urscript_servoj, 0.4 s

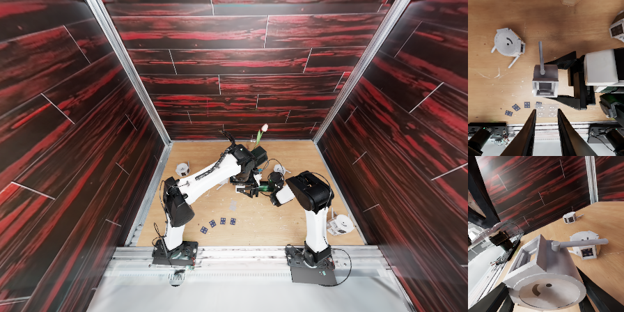R joints 26 123 41 81 -64 25, 293 11 106, -1 100 -3, 90 0 -44, 72. L joints -51 114 115 -85 -8 -52, 266 13 193, 18 1 -98, 2 -100 -1, 32. Camera -58 26 795, 63 4 -78, 5 -100 -1
servoj([0.4549, 2.1389, 0.7093, 1.4104, -1.1186, 0.4364]) # right
rq_move(60) # right
servoj([-0.8959, 1.9848, 2.0076, -1.4892, -0.1355, -0.9026]) # left
rq_move(169) # left

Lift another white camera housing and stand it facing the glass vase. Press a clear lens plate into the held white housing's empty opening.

servoj([0.4627, 2.1428, 0.7173, 1.4482, -1.1013, 0.4343]) # right
rq_move(171) # right
servoj([-0.8946, 1.9753, 1.9989, -1.4647, -0.1532, -0.8833]) # left
rq_move(197) # left
